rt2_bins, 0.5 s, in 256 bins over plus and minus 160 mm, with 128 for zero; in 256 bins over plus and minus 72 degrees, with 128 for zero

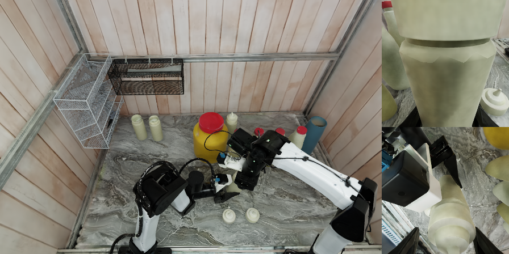R 232 -59 201, 10 9 -99, 92 -39 6, 69. L 250 -40 96, 20 -97 -12, -98 -19 -10, 57. Camera -139 101 911, 66 4 -75, 3 -100 -3

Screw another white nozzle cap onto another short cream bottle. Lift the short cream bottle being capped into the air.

0 119 124 148 131 133 140 1 128 127 140 119 130 126 211
